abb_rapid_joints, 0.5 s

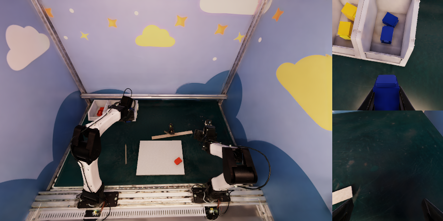R joints -1 84 29 18 8 8, 368 -337 60, 77 -16 -62, -22 -97 -2, 97. L joints -17 112 91 -39 -14 -21, 470 198 123, 52 10 -85, 14 -99 -3, 31. Camera -156 -26 891, 67 -5 -74, -4 -100 3
T_ROB_R: MoveAbsJ [-1.1,84.4,29.0,18.2,8.2,7.7], vmax, fine, tool0;
T_ROB_R: g_MoveTo 96.6;
T_ROB_L: MoveAbsJ [-17.0,111.9,90.8,-39.3,-13.7,-21.3], vmax, fine, tool0;
T_ROB_L: g_MoveTo 31.4;

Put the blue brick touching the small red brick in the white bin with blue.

T_ROB_L: MoveAbsJ [-11.7,120.0,103.3,-33.8,-6.9,-8.9], vmax, fine, tool0;
T_ROB_L: g_MoveTo 26.2;
